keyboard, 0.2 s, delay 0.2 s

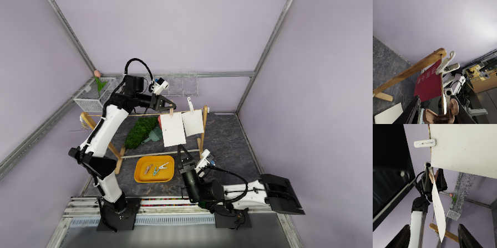R -24 420 216, -33 -38 87, -1 92 40, 61. L -63 346 390, 98 13 -14, 1 -78 -62, 39. Camera 792, 0 77 64, 100 0 0

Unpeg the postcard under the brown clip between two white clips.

R> a4 r2 w7 e1 x3 L> x1
